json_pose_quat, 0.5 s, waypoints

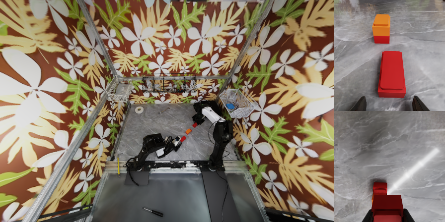R 354 -223 117, 0 0 -100, -76 -65 0, 31. L 211 -52 19, 60 -71 -37, -76 -65 1, 53. Camera -138 52 922, 64 2 -77, 0 -100 -2
{"right": {"position": [0.354, -0.223, 0.117], "rotation": [0.000, -0.908, 0.418, 0.001], "gripper": 0.031}, "left": {"position": [0.211, -0.052, 0.019], "rotation": [0.239, 0.754, -0.343, 0.507], "gripper": 0.053}}

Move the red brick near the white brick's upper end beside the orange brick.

{"right": {"gripper": 0.000}, "left": {"position": [0.212, -0.053, 0.025], "rotation": [0.242, 0.747, -0.342, 0.516]}}
